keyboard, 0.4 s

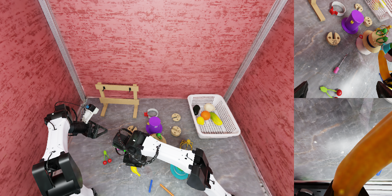R -53 767 277, -9 100 0, 99 9 -11, 23. L -235 666 421, 66 65 38, 72 -41 -56, 91. Camera 888, 1 72 69, 100 -2 0

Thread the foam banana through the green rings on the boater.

R> d8 f1 w7 x10
